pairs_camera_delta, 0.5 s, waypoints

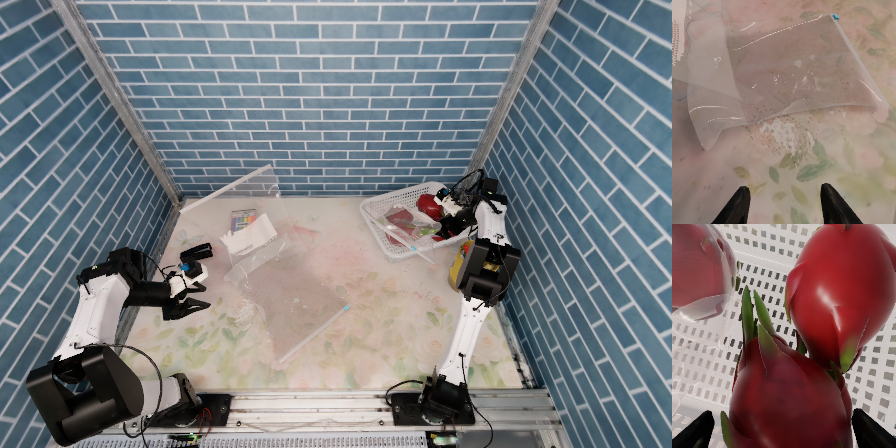R 374 2 1042, -29 20 94, 80 -48 35, 93. L -345 190 784, 63 24 74, 43 68 -59, 50. Camera 889, 0 -64 -77

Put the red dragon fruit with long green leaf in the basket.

R: position x=+0 y=-41 z=-61 rotation rx=+3.0 ry=+4.4 rz=+8.3 grip=+1 | L: position x=+0 y=+0 z=+0 rotation rx=+0.0 ry=+0.0 rz=+0.0 grip=-1
